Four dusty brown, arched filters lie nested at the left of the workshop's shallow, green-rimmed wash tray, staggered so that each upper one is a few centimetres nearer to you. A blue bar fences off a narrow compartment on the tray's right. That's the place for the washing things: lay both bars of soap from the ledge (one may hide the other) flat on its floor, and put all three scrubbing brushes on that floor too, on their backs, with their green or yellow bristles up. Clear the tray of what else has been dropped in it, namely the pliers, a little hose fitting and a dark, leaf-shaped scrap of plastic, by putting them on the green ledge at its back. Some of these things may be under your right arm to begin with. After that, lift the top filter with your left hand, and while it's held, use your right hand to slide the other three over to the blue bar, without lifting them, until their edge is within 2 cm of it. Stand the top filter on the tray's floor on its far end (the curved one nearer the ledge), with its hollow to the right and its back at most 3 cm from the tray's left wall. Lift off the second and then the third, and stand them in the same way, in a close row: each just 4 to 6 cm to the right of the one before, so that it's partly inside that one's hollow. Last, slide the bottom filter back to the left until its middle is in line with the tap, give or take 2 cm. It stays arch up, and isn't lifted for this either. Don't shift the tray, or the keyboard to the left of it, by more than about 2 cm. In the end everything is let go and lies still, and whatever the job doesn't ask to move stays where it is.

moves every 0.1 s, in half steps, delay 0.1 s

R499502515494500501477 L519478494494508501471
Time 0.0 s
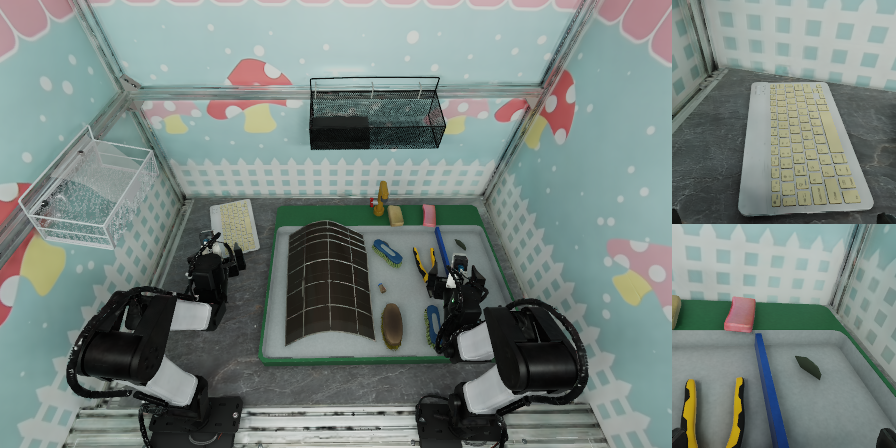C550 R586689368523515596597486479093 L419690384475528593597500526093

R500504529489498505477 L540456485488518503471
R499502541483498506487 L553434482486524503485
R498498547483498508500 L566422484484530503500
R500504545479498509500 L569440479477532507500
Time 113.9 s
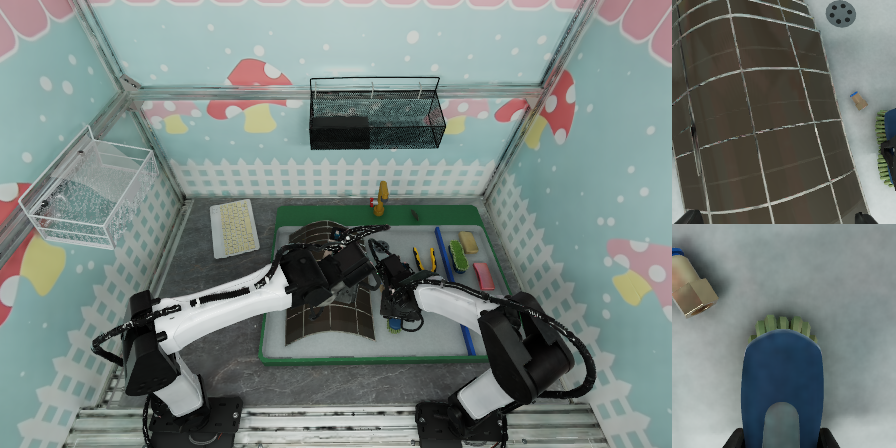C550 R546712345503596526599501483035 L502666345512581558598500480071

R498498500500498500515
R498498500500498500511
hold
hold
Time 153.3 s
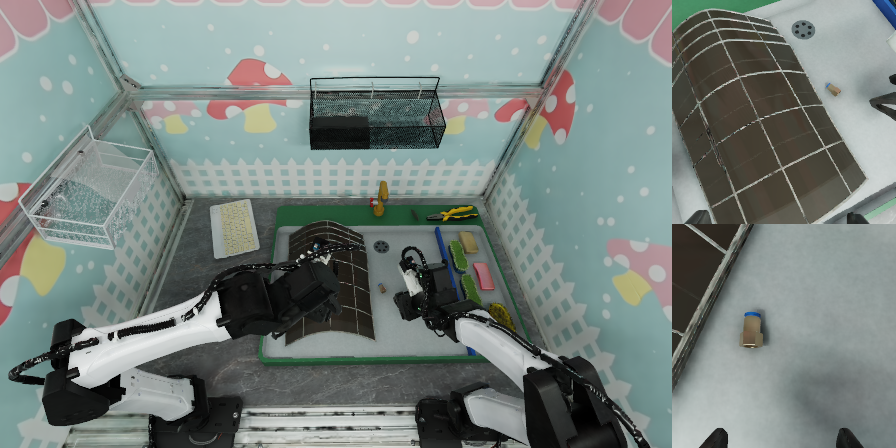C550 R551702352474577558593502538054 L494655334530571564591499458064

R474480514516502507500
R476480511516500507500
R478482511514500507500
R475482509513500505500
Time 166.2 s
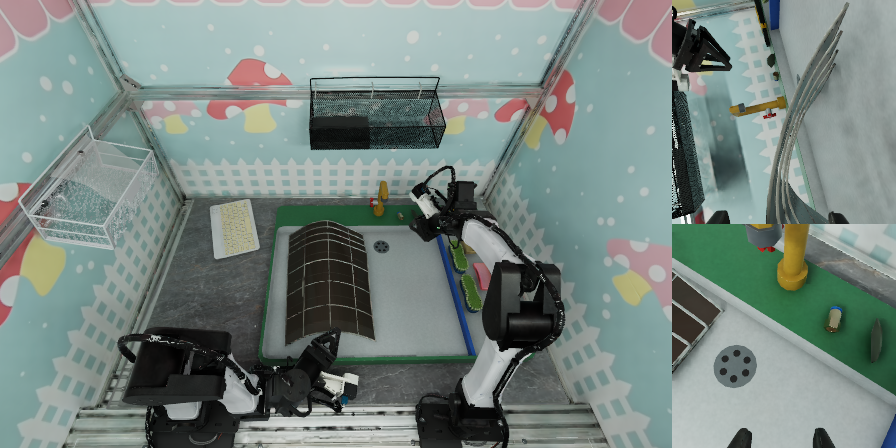C550 R563681400461571558582499557031 L503693323557515580476597498046

R489464441499480506500 L519490514501502494500
R489464441499482504500 L518492517
R491460449501484506500 L516492515
R492458455501486506500 L515492513
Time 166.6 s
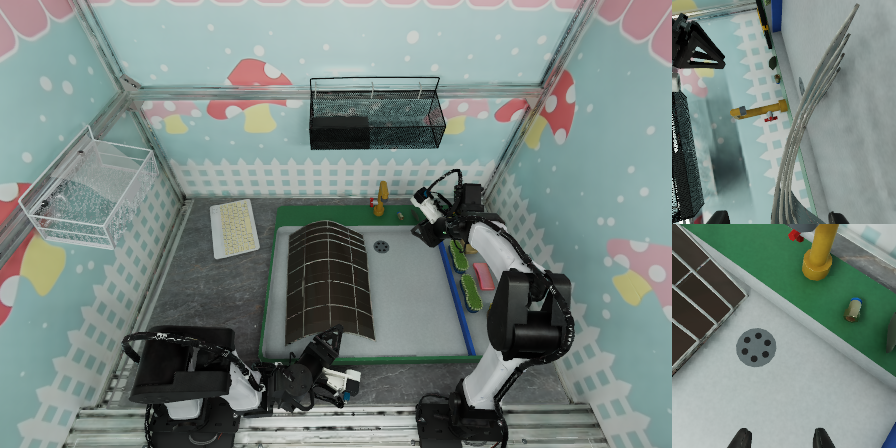C550 R562678393456571554577499563031 L504693325558515580477597498046

R493464459499488506500 L515492511
R492468461499488506500 L515492511
R492468463499490506500 L513492512
R492466463501490506500 L513492512
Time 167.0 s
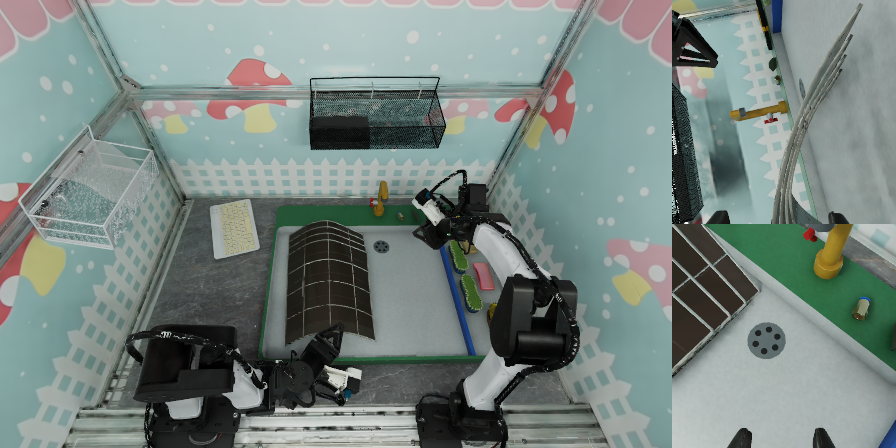C550 R562677390454572552575500566031 L505694326558515580477597499046

R492466463501490506500 L513492512
R491470469501492506500 L512492510
R493474475499494506500 L510492508
R491476479499496506500 L510490506
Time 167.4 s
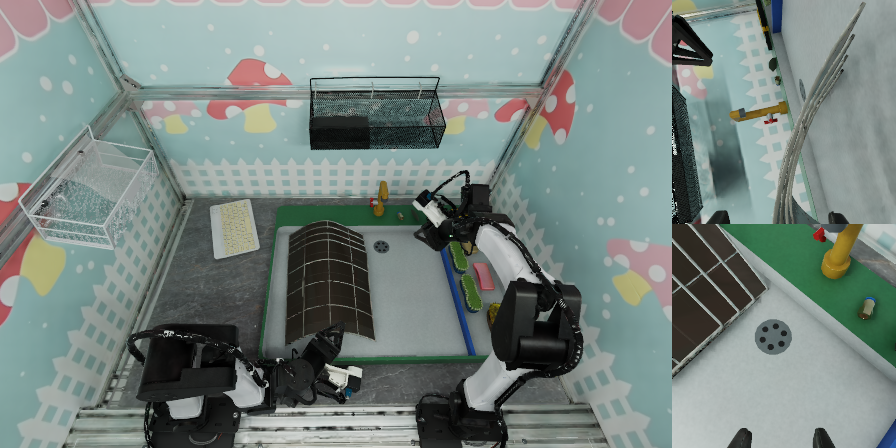C550 R562675388453572551573499568031 L506694326559515580477597499046

R493476479499496506500 L510490506
R494476481500498508500 L508492507
R492474483502498508500 L505496503
R493476485501498506500
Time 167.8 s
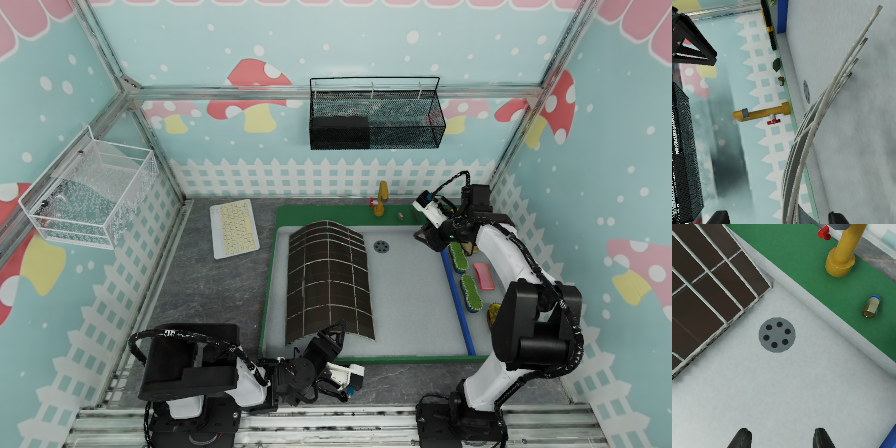C550 R562675387452571551573500569031 L507693327559514580479598499046

R494484489
R497496495
hold
hold
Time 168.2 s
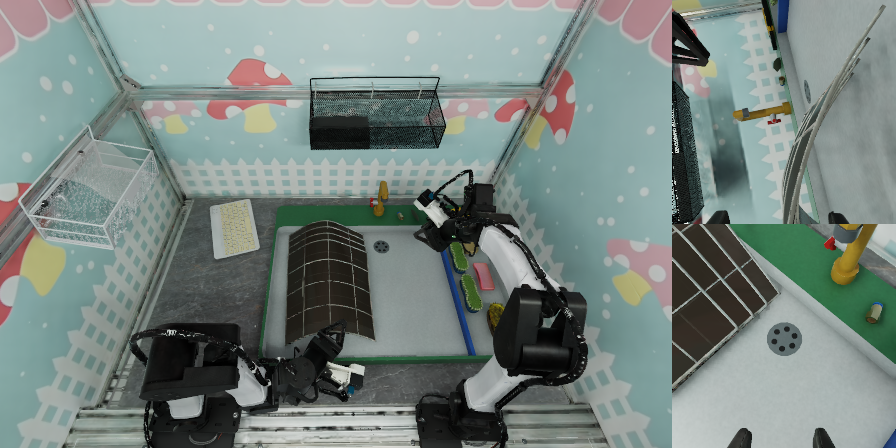C550 R561672385450570551572501570031 L507693327559514580479598499046

hold
hold
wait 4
L500500500500500500460
L500500500500500500460
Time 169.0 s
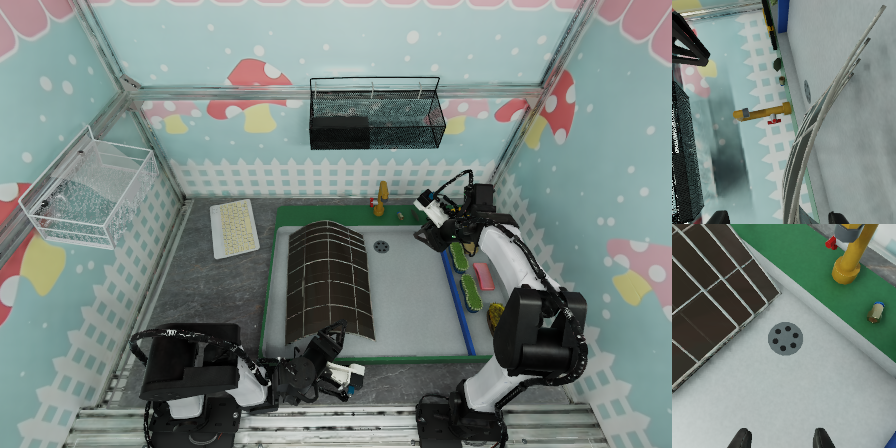C550 R561672385449570550572501570031 L507692327559514580479598499026

L500500500500500500475
L498502500500500502495
hold
hold
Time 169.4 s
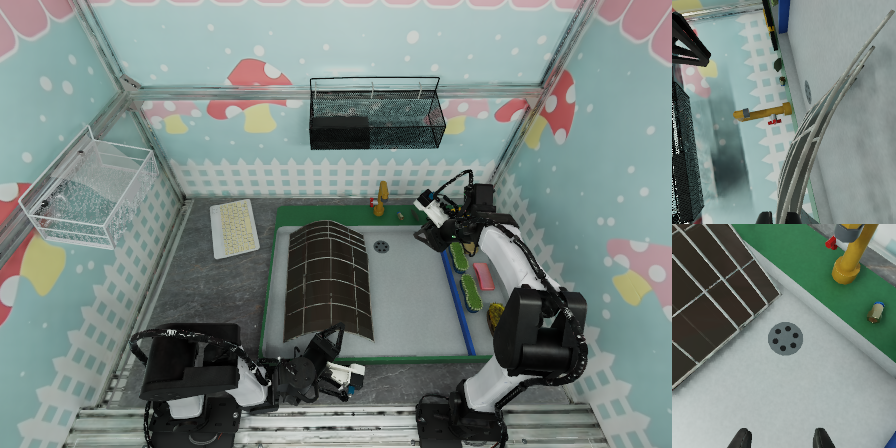C550 R561672385449570550572501570031 L507692327559513580479598499005

hold
hold
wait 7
R500498502502500500494 L496470501498498498496
R500498502500500500494 L495440503
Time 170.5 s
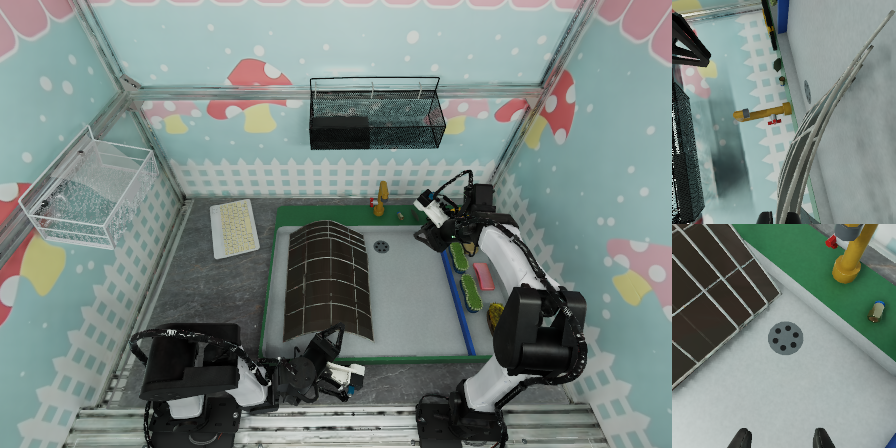C550 R561673385449570550572502570031 L507693327559514580478598499005

R500498500500500500488 L495414503497496497496
R500498500500500500488 L487408515492492490496
R500498500500500500488 L475424524485486489496
R500498500500500500491 L464444530482484492496
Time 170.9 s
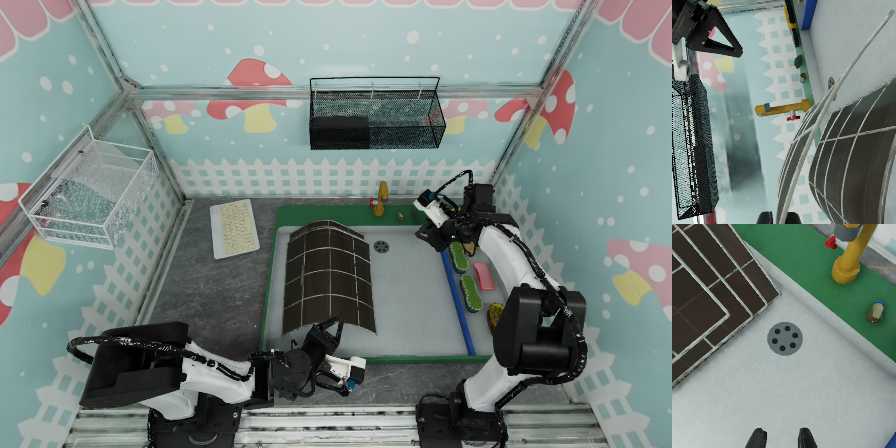C550 R561673385449570550572502570015 L506678328558511580484599498005

R500498500500500500492 L458448532477480489496
R500498500500500500495 L456444534474478485496
L456444532476478483496
L452442533475478481496
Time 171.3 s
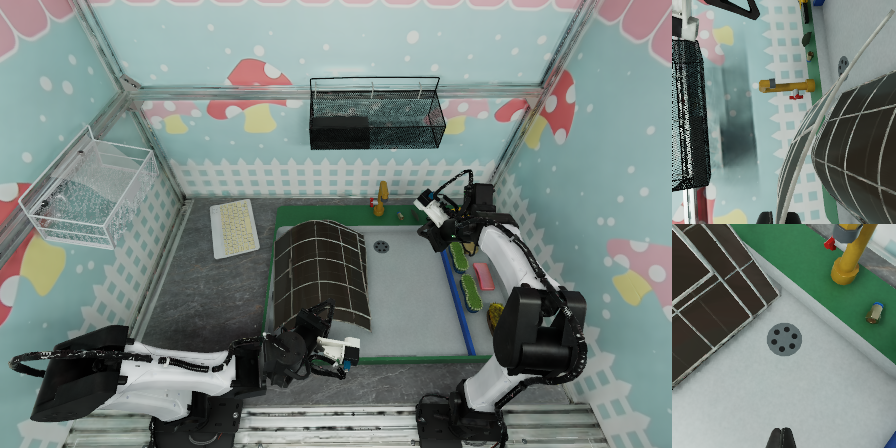C550 R561672385449570551572501570000 L500668333552515584491599488004

L448444534473478479496
L451448531475478481496
L449442529475478477496
L449442529472478475496
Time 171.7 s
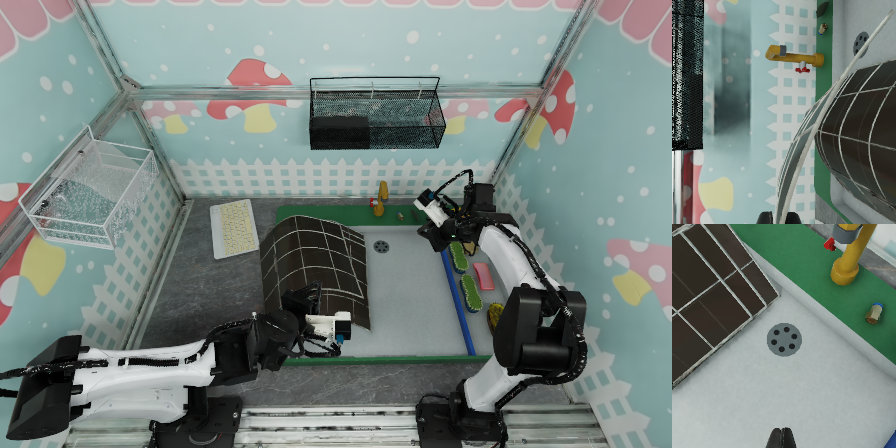C550 R561672385450570551572501570000 L492658339542520588505597476004

L452450525475482479496
L448448526474480475496
L446450524474480473496
L453458520476482476496
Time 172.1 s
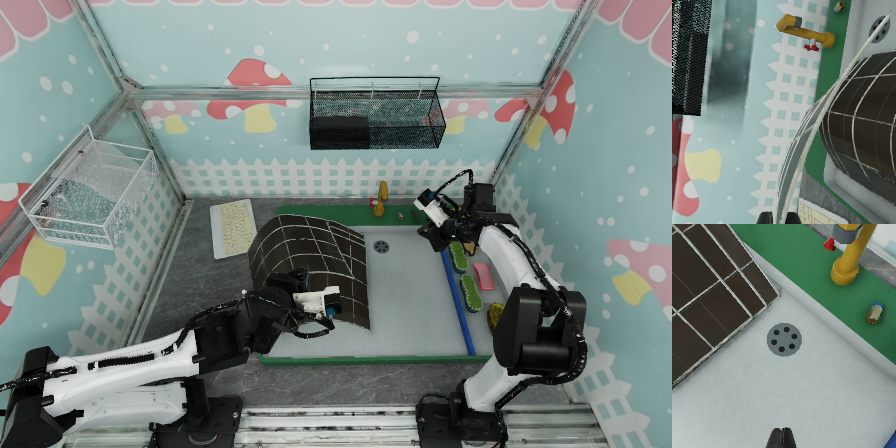C550 R561672385450570551572501570000 L485651344536525590516593467004

L449452519476480473496
L443452521473480471496
L452460516478484474496
R476498491500496500500 L447458518478482472496
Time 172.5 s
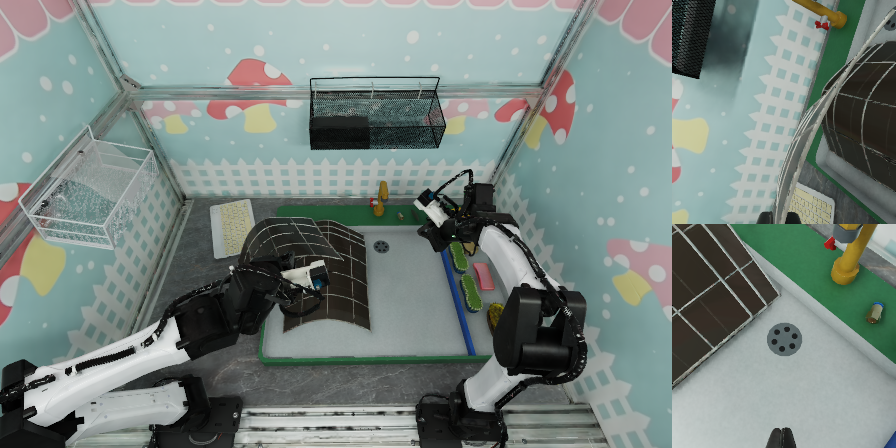C550 R561672385449570550572502570000 L476643350527533591532586460004

R449494482500492500500 L443462519473480471496
R427492475500488500500 L432458525470474466496
R414488470502486500500 L430456527469472462496
R417484465504486501500 L433472523467474462496
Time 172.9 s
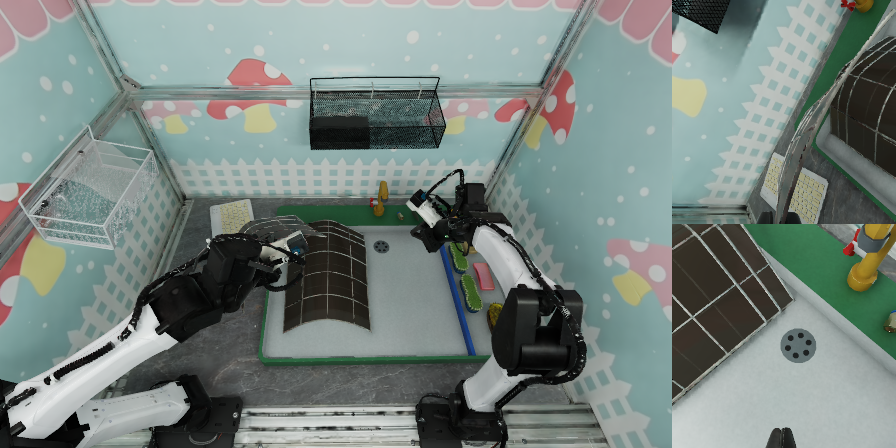C550 R554672384447571547569503572000 L466637354520539590547577456004

R423482466504488501500 L435484520466476464496
R424484469504490501500 L437490520464476465496
R422486470504490499500 L439490519465478463496
R422486470506490499500 L440492517465478463496
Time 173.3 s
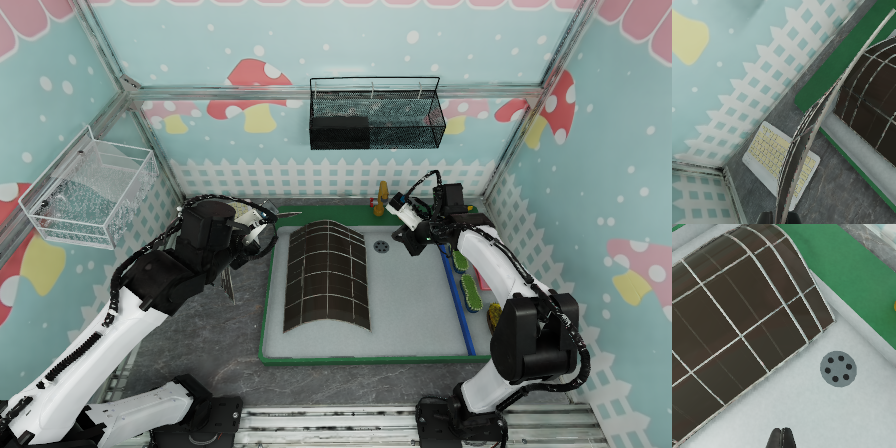C550 R541671380443570543563504578000 L453633361512550586566561456004

R424484471506490501500 L442496515467478460496
R427482473506490501500 L446500514467478460496
R427482473506490501500 L446504516467478460496
R423478474509490502500 L446506516469478460496
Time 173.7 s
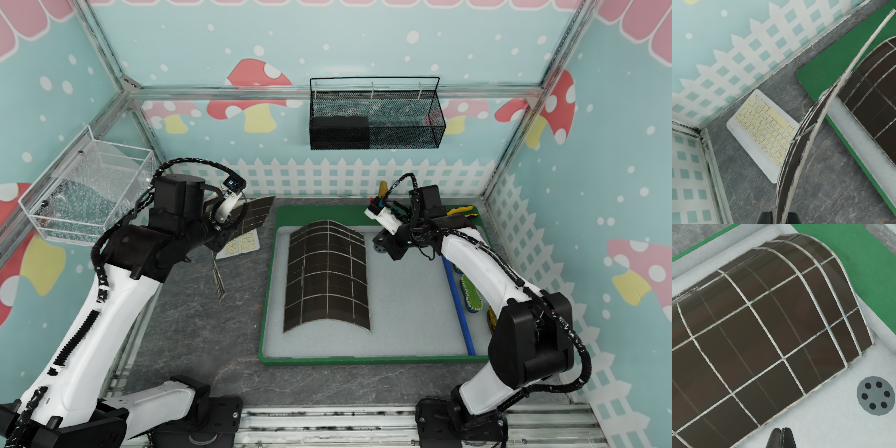C550 R527670374440571537556504583000 L439632367507562578583539461004

R422474478509490502500 L448508515469478460496
R446474489509494502500 L472504504479488470496
R452472494511496504500 L478504503480490472496
R454478496509496502500 L480504502482490473496
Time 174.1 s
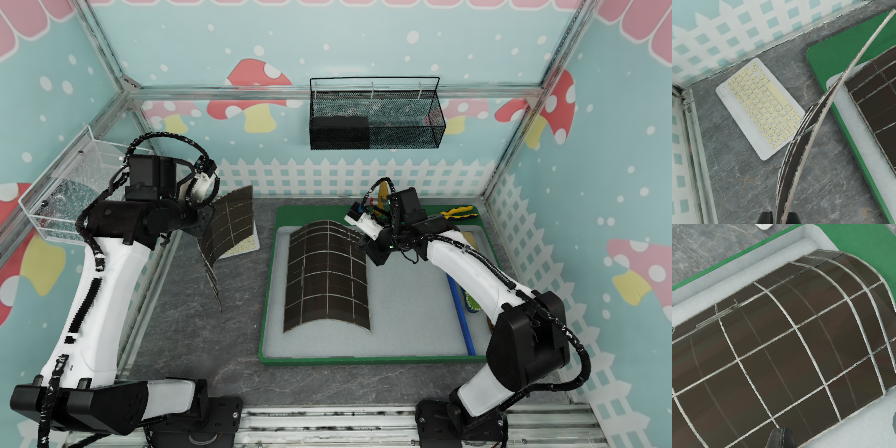C550 R517669370438571533551504586000 L430634370507571571592523467004

R452482494509494502500 L471500508482486473496
R461484498509494502500 L480500504488490480496
R467490499506496501500 L490502500490492482496
R472494502 L493498497490494484497
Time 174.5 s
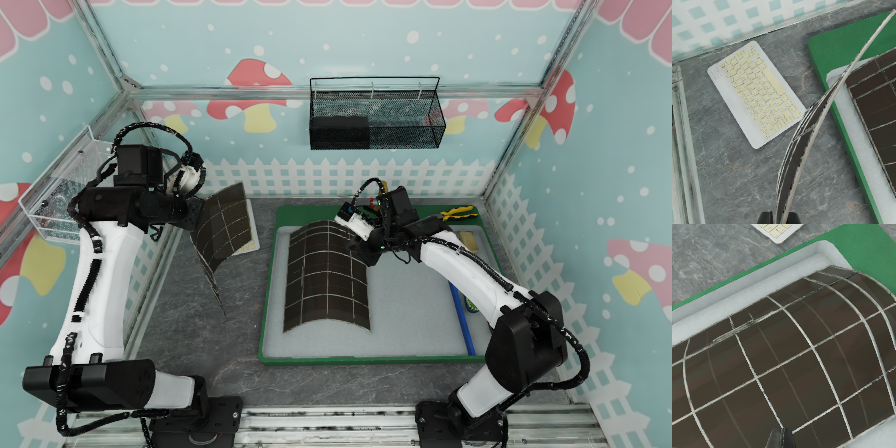C550 R511666369436570533548503587000 L425636372509575565595512472004

R469494501504498501500 L488496503492492483497
R469492499504496501500 L487496505493492485497
R473492500505496503500 L490498502493494485496
R474492502506496501500 L492496502493494487496
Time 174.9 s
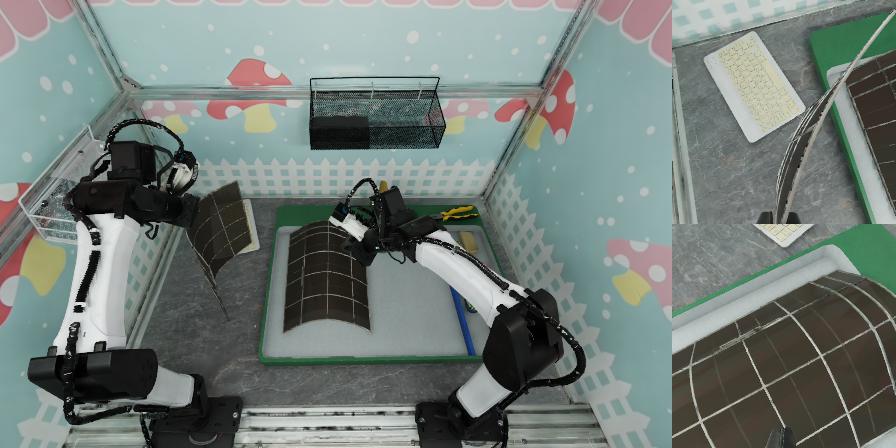C550 R508666368436570532547503588000 L422637373511578562597506476004

R473494500506496501500 L492496502493494487496
R475494499506498501500 L494496501495494489496
R482496502 L498496498496496491496
R487494505 L503494497498498492496
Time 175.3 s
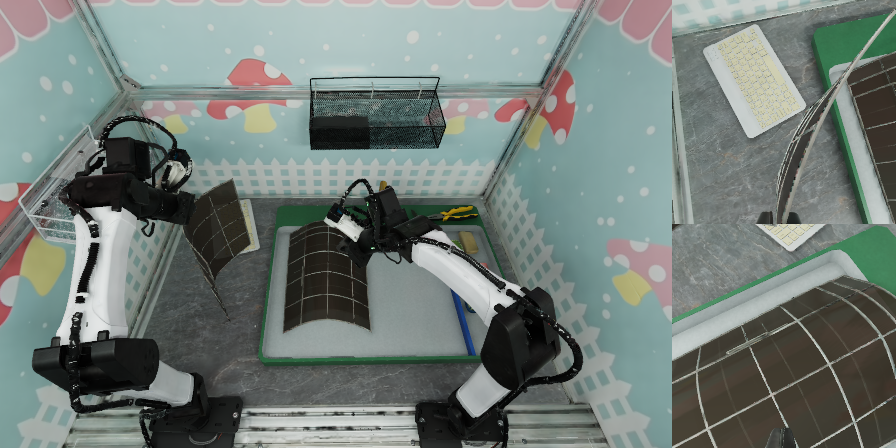C550 R505666367436570531546503589000 L419637374511579560598502479004

R489494506 L505492497500500492496
R489494506 L505492497501500494496
R489494506505498503500 L505492497501500494496
R489494505505498503500 L505492497
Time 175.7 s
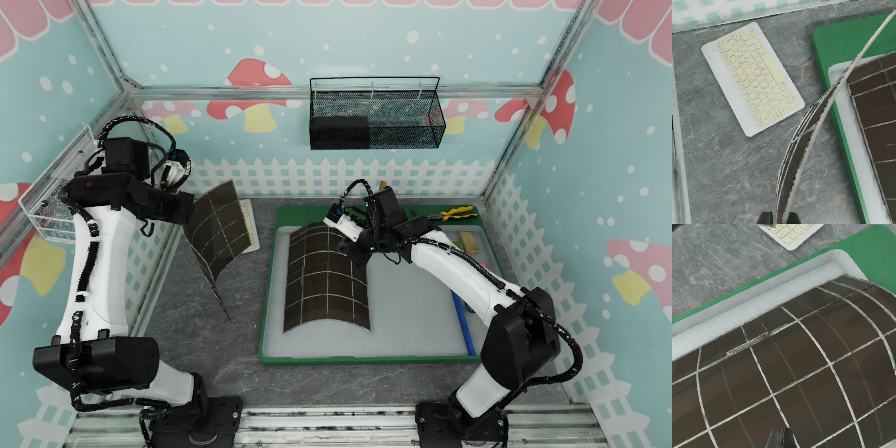C550 R505666367436570531546503588000 L420637374512579560598501479004

R491494504 L504492499
R492494502 L502494500
R496496501
hold
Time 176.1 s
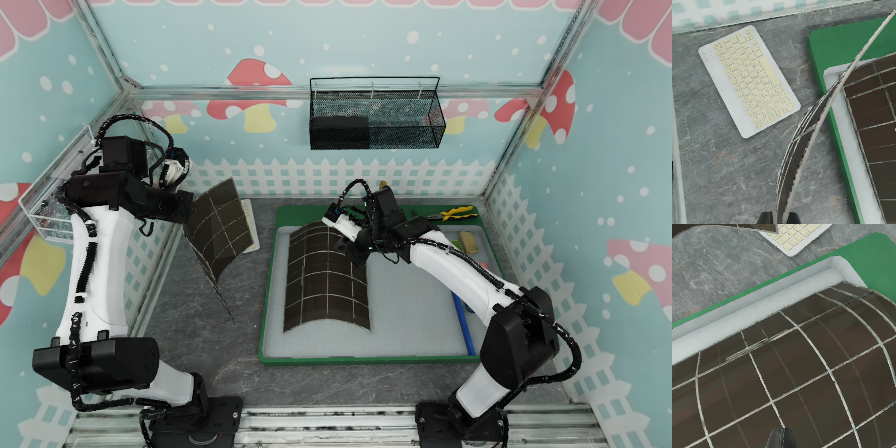C550 R504665368435569532546502589000 L420636374514579560598499479004

hold
hold
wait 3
R480522504506504489500
R461544508511508477500
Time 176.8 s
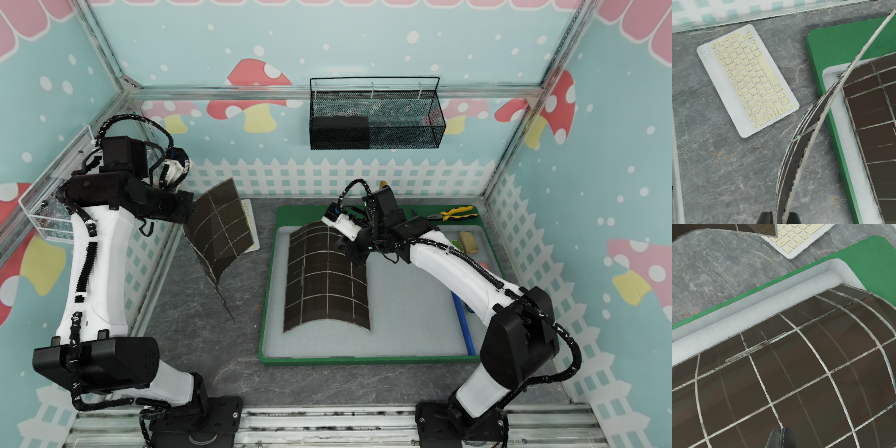C550 R504665368435569533546501589000 L420636374514579560598499479004

R455550510511510475500
R455558518514514470500
R461554529518520468500
R468540533519520473500
